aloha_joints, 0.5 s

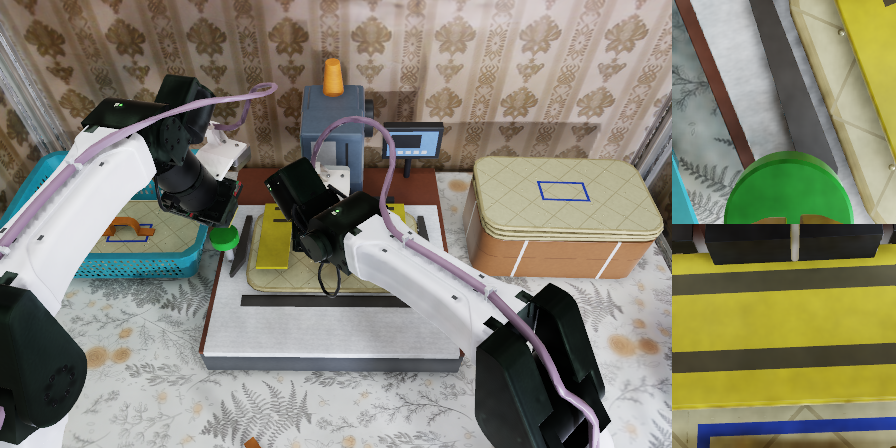R joints 38 139 127 -41 27 32, 508 30 116, 69 0 -72, -1 -100 -2, 51. L joints -15 125 125 -68 3 8, 490 190 169, 34 -12 -93, -35 -94 0, 0. Camera 8 -4 704, 66 3 -75, 2 -100 -2
[-0.264, 2.187, 2.181, -1.195, 0.050, 0.147, 0.00, 0.669, 2.431, 2.208, -0.708, 0.463, 0.565, 0.55]

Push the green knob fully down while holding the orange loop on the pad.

[-0.264, 2.187, 2.181, -1.195, 0.050, 0.147, 0.00, 0.660, 2.453, 2.204, -0.718, 0.440, 0.548, 0.44]
